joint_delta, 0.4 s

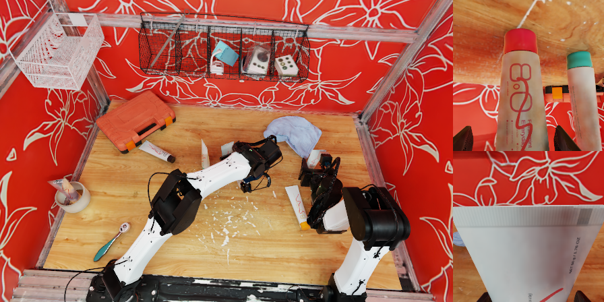R joints 5 111 27 76 4 0, 435 -283 85, 99 0 -15, 0 -100 0, 65. L joints -47 138 119 -57 -49 109, 436 17 89, 66 40 -63, -51 86 1, 64. Camera -85 25 883, 56 1 -83, 5 -100 3

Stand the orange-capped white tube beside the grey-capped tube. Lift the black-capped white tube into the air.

R502475471509502500501 L490498513471498485502
